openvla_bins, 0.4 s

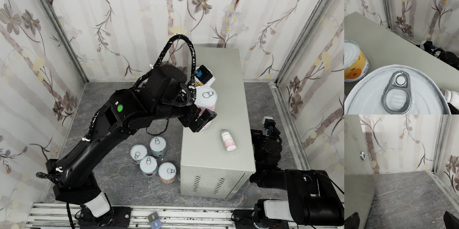R 371 39 885, 14 -77 62, 99 12 -8, 94. L 85 -29 594, 72 -7 69, 53 70 -48, 93. Camera 926, -2 -56 -83

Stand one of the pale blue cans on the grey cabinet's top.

128 128 128 128 128 128 255 107 143 128 124 131 148 255
